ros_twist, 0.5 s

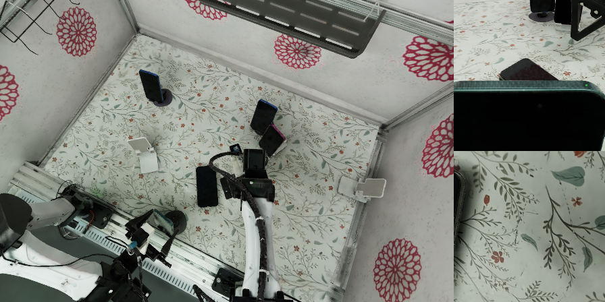R 309 -152 101, 21 23 -95, 70 -72 -2, 92. L 83 5 132, 93 -19 -32, -21 -98 -3, 93. Camera 161 -170 853, 27 13 -95, 43 -90 0

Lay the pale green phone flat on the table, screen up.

right_twist: {linear: {x: 0.001, y: 0.000, z: 0.000}, angular: {x: 0.00, y: 0.00, z: 0.00}}
right_gripper: {position: 0.093}
left_twist: {linear: {x: 0.000, y: 0.001, z: 0.000}, angular: {x: 0.00, y: 0.00, z: 0.00}}
left_gripper: {position: 0.093}
